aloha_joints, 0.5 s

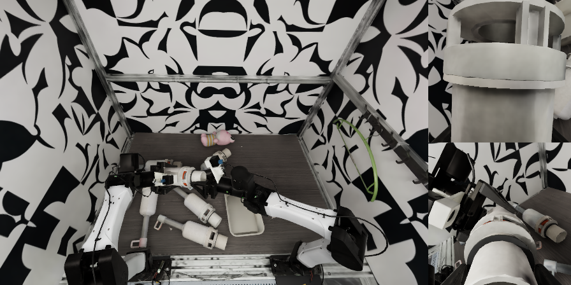R joints 52 85 57 15 -16 16, 259 94 275, 38 90 -21, 84 -43 -33, 63. L joints 6 72 60 -45 57 95, 295 194 235, 37 -80 -47, -81 -4 -59, 72. Camera -91 66 900, 65 -5 -76, -3 -100 4
[0.104, 1.265, 1.047, -0.780, 0.990, 1.661, 0.82, 0.905, 1.480, 1.001, 0.266, -0.277, 0.286, 0.72]

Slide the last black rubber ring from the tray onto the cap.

[0.106, 1.272, 1.052, -0.789, 0.991, 1.671, 0.66, 0.909, 1.520, 1.019, 0.290, -0.280, 0.297, 0.61]
